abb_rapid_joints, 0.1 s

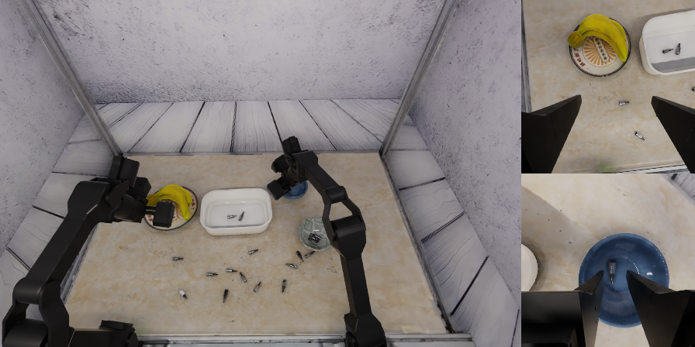R joints 16 135 116 -47 1 -21, 532 -156 58, 38 10 -92, 57 -81 15, 26. L joints -8 79 79 -68 0 0, 300 262 211, 38 -5 -92, -14 -99 0, 85. Camera -128 -56 885, 66 0 -76, -1 -100 -1
T_ROB_R: MoveAbsJ [15.8,134.9,115.6,-47.3,0.5,-21.0], vmax, fine, tool0;
T_ROB_R: g_MoveTo 26.4;
T_ROB_L: MoveAbsJ [-7.7,78.8,78.9,-67.8,-0.2,-0.1], vmax, fine, tool0;
T_ROB_L: g_MoveTo 84.5;

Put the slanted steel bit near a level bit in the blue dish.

T_ROB_R: MoveAbsJ [18.7,128.7,117.1,-57.3,1.2,-17.4], vmax, fine, tool0;
T_ROB_R: g_MoveTo 26.1;
T_ROB_L: g_MoveTo 86.0;
